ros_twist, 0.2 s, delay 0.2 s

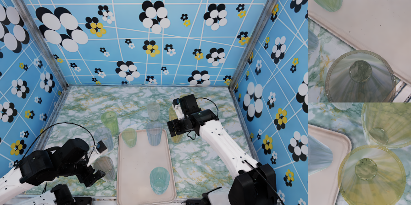R 310 -179 183, 44 20 -87, 39 -92 -1, 92. L 118 166 175, 32 -37 -87, -75 -66 0, 90. Camera -132 -79 889, 64 2 -77, 2 -100 -1

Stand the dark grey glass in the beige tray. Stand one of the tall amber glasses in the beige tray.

right_twist: {linear: {x: 0.000, y: 0.000, z: 0.000}, angular: {x: 0.00, y: -0.02, z: 0.01}}
right_gripper: {position: 0.092}
left_twist: {linear: {x: 0.000, y: 0.000, z: 0.000}, angular: {x: 0.00, y: 0.00, z: 0.00}}
left_gripper: {position: 0.090}
